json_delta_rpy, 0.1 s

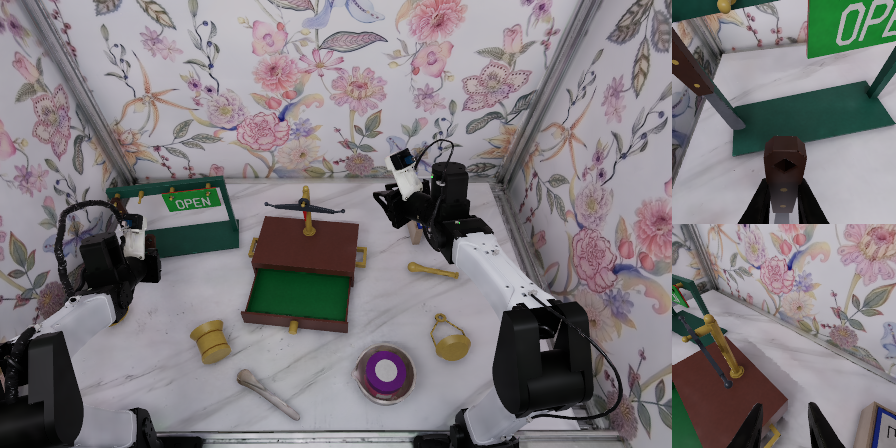R 457 -159 253, 74 57 -36, 61 -79 0, 32. L 394 373 125, 84 6 -54, 1 -100 -10, 20. Camera -144 -53 865, 64 0 -77, -1 -100 0

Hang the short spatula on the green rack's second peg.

{"left": {"position": {"x": 5.9, "y": 3.9, "z": 3.8}, "rotation": {"roll": -1.3, "pitch": -2.8, "yaw": 1.7}, "grip": 0.00}}
